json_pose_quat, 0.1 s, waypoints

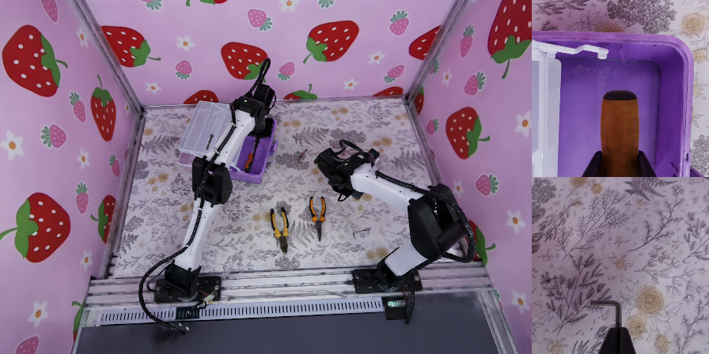R 300 -253 100, 42 -52 -75, -76 -65 2, 3. L 524 67 94, 39 -4 -92, -22 -98 -4, 23. Camera -166 48 971, 50 0 -87, -4 -100 -3
{"right": {"position": [0.300, -0.253, 0.100], "rotation": [0.157, 0.849, -0.391, 0.319], "gripper": 0.003}, "left": {"position": [0.524, 0.067, 0.094], "rotation": [0.000, -0.974, 0.111, -0.199], "gripper": 0.023}}

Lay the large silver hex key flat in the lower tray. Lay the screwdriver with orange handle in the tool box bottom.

{"right": {"position": [0.299, -0.252, 0.099], "rotation": [0.160, 0.850, -0.389, 0.317], "gripper": 0.000}, "left": {"position": [0.519, 0.062, 0.051], "rotation": [-0.006, -0.977, 0.128, -0.169], "gripper": 0.017}}
